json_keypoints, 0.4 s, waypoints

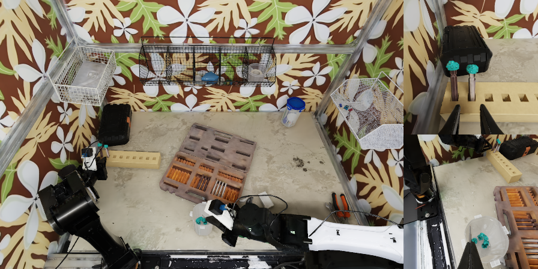R 104 37 192, 31 81 -50, 93 -36 0, 2. L 387 489 86, 95 -3 -30, -3 -100 0, 22. Camera -116 60 885, 63 0 -78, 0 -100 0
{"right": {"points": [66.3, -59.4, 252.8, 93.3, 41.4, 192.4, 113.9, 33.5, 192.4]}, "left": {"points": [273.0, 493.4, 122.9, 386.5, 468.3, 86.2, 388.0, 510.7, 86.3]}}

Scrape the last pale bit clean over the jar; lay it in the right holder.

{"right": {"points": [66.1, -59.2, 252.8, 94.1, 41.2, 192.4, 112.7, 34.0, 192.4]}, "left": {"points": [312.5, 492.8, 112.6, 424.0, 465.3, 71.5, 426.2, 508.7, 71.3]}}
